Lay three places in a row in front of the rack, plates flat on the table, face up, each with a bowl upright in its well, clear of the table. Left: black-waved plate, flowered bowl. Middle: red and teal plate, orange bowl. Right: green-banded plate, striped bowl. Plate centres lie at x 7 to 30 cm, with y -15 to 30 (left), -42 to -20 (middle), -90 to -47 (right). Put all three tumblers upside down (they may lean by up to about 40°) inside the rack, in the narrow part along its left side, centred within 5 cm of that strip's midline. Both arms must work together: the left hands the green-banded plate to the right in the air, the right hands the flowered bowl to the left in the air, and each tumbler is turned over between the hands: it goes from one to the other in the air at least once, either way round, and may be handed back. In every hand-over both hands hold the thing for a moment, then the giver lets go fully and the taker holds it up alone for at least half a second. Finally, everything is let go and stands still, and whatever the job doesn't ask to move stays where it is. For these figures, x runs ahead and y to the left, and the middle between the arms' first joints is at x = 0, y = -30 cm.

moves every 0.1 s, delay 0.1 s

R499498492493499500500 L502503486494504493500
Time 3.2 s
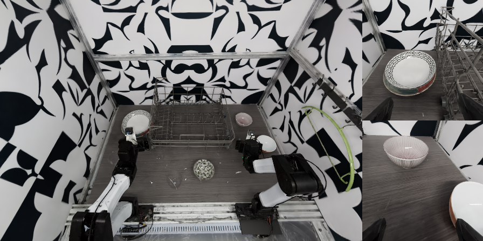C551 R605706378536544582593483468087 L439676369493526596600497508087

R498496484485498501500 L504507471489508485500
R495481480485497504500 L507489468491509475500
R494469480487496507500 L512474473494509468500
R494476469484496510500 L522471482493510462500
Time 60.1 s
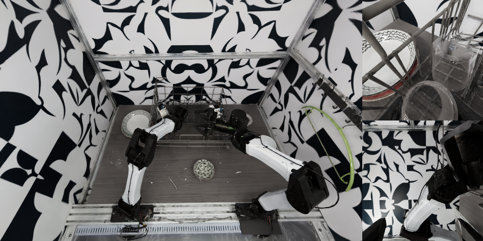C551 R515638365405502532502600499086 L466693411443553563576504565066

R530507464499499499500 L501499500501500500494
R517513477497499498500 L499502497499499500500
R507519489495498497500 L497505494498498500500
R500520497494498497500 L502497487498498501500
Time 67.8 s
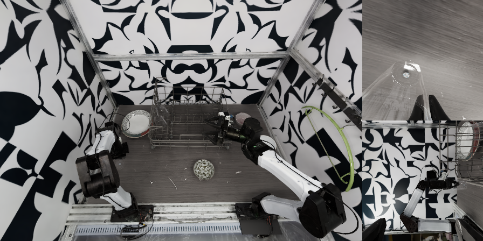C551 R524639355405503531503600498086 L416704347498600498594503535006

L498454506503500501495
L498463507504500501495
L500475502
L501485496
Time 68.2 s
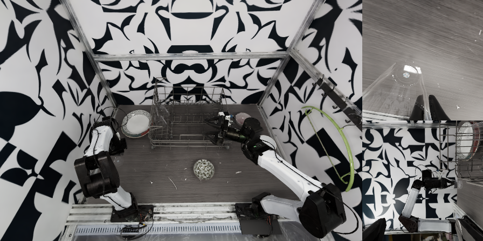C551 R524639355405503531503600498086 L416696349498600499594503535006

L501487496
L501487498
L500487499
L500488501503500501495
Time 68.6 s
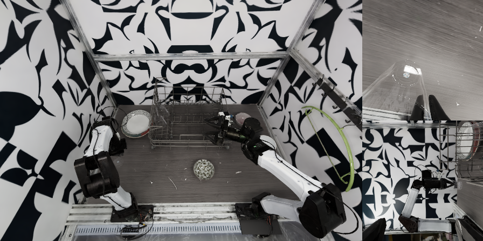C551 R524639355405503531503600498086 L416695348498600497594502535006

L499491502
L499495501
hold
hold
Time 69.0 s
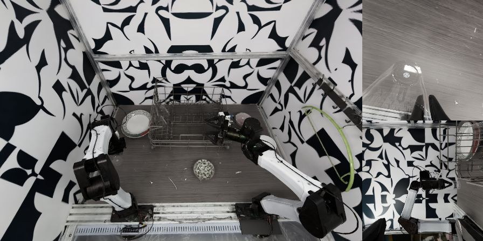C551 R524639355405503531503600498086 L416692348498600500594502535006

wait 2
R489497512501502500500 L518485499505502488495
R478493524502504501500 L537470498510505477495
R460495534501502501500 L547447501518505471495
R449504538499500500500 L550432503524504470495
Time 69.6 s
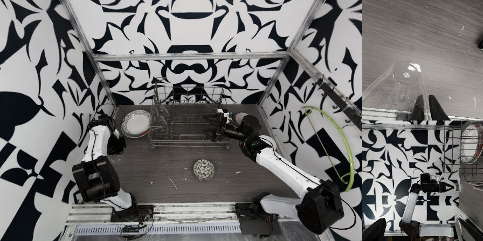C551 R520636358405501532501600501086 L420687348508600506594491533006

R453512532 L549425506527501471495
R461515525497500499500 L548426508527500473495
R479511514 L547427511527497476495
R489507508 L545428514527494478495
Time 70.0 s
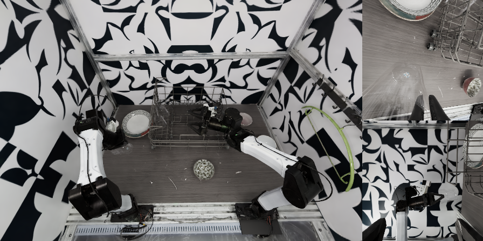C551 R506638367405502531502600500086 L432663349530589534589461525006

R496507504 L547422518531494482495
R496507503 L551415524535496484495
R496508502 L557417524540501485495
R496508502 L560421524542505484495
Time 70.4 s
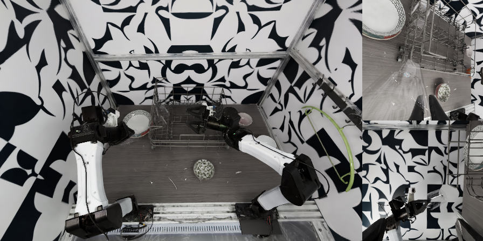C551 R505637368405501532501600501086 L447641351539571559581444514006

R496508502 L557439521540509484495
R497508502 L552453522538511484495
R499504501 L544467523535512486495
L542470522536513487495
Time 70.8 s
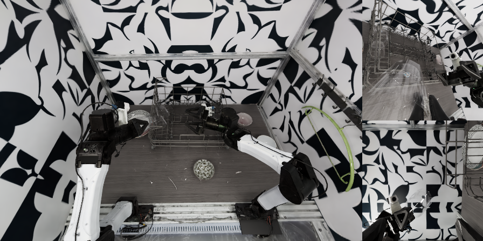C551 R504639369405502532502600499086 L465627352554542573573434484006

L538471519537514488495
L537471515537516488495
L533476512535516489495
L532482509533516490495
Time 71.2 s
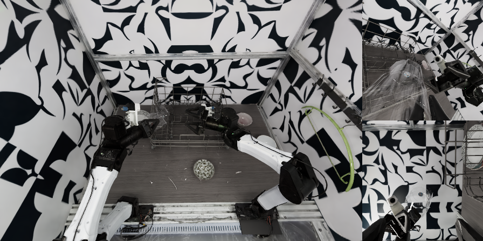C551 R504639369405502532502600499086 L475629356566520572564434461006

L528499509524514492495
L526514511515512494495
L518508508511508496495
L512497503510505496495
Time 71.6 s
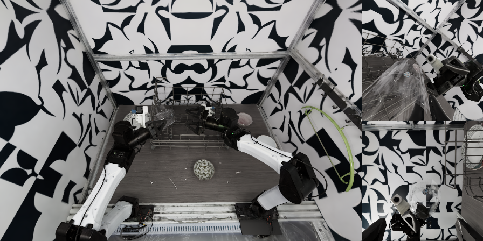C551 R504639369405502532502600499086 L482635360575508566555436446006

L507485499511503497495
L506483498511503497495
L506488498509503498495
L506489498508503498495
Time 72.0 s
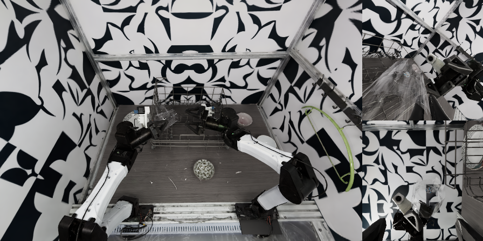C551 R504639369405502532502600499086 L484636361576505565553437443006

L505491498507502498495
L503493500505501498495
L501495501504500499495
L500495501
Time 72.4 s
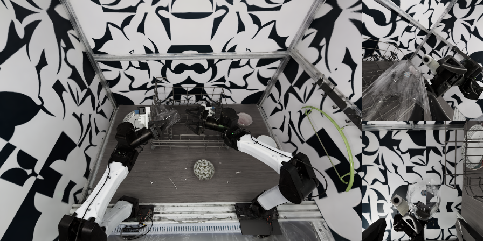C551 R504639369405502532502600499087 L485634360577501563551439439006

L500498501
hold
L500502501
L499502501
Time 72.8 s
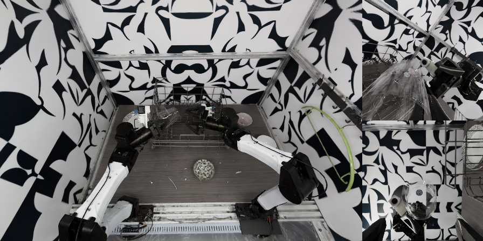C551 R504639369405502532502600499087 L485632360577499563551440438005

L499502501
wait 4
R488499504
R476498508500502500500
R468498510
R466504512499501499500
R473509514498502498500
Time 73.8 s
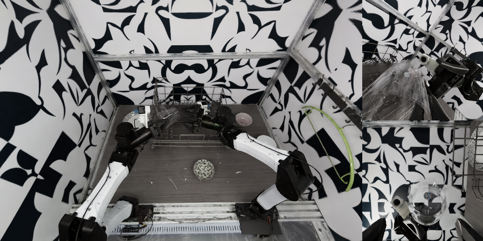C551 R497636369405500530500600501087 L485633360577499563551440438005

R477510514498502498500
R478510512498502498500
R477509510
R483508508
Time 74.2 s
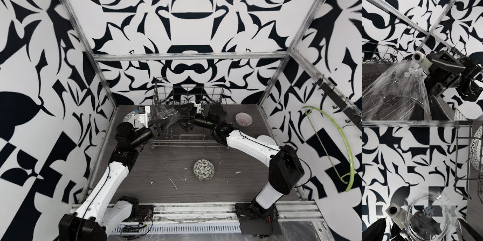C551 R491637372405501531501600500087 L485633360577500564551440438005

R489508506
R495507505
R495507505
R495507505499500499494
